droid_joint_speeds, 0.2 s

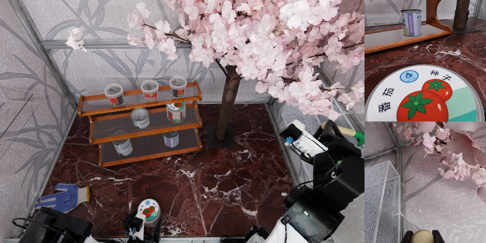R joints -51 39 71 -28 -30 -71, 198 -421 480, 93 -37 5, -16 -25 95, 20. L joints -104 97 15 26 -82 -56, 109 70 61, 93 -33 -13, -33 -94 -1, 93. Camera -112 -58 887, 63 0 -77, -1 -100 0

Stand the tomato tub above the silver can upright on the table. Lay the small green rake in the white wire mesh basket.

[-0.91, 0.24, 0.05, 0.11, -1.43, 0.67, 0.84, -0.01, -0.83, 0.24, -1.23, 0.00, -0.19, 0.00]
